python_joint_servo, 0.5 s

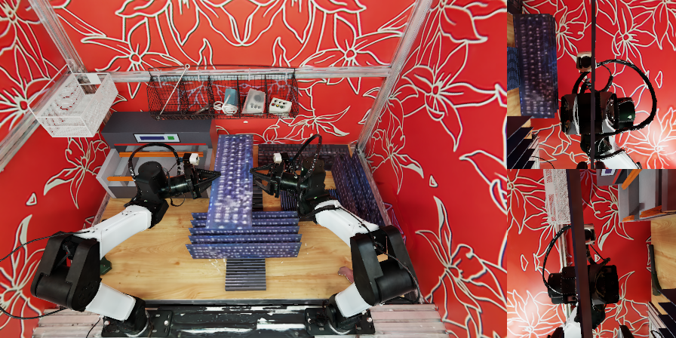R joints 17 88 51 34 -56 90, 355 -57 275, 30 95 -2, -5 0 -100, 36. L joints -15 88 50 38 57 -89, 351 60 279, 30 -95 1, -2 0 100, 2. Camera -125 -60 873, 64 1 -76, -1 -100 -2
right.servo_j([0.289, 1.545, 0.896, 0.590, -0.983, 1.577])
right.gripper.move(0.036)
left.servo_j([-0.270, 1.537, 0.870, 0.665, 0.995, -1.561])
left.gripper.move(0.002)

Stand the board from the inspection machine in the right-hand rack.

right.servo_j([0.329, 1.545, 0.909, 0.619, -0.939, 1.571])
right.gripper.move(0.037)
left.servo_j([-0.270, 1.537, 0.870, 0.665, 0.994, -1.569])
left.gripper.move(0.000)
